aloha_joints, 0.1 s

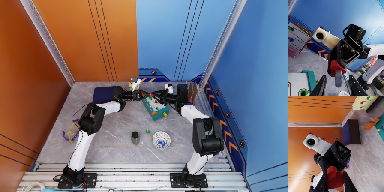R joints 5 100 63 18 -58 72, 438 -126 225, 43 89 -17, -4 -17 -98, 25. L joints -26 141 99 66 69 -64, 442 -86 219, -11 -98 14, -74 18 64, 38. Camera -134 -58 879, 65 0 -76, 0 -100 0
[-0.459, 2.455, 1.737, 1.155, 1.196, -1.120, 0.41, 0.085, 1.749, 1.101, 0.315, -1.016, 1.254, 0.28]

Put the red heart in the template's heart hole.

[-0.455, 2.452, 1.734, 1.181, 1.221, -1.133, 0.42, 0.085, 1.749, 1.101, 0.315, -1.016, 1.254, 0.18]
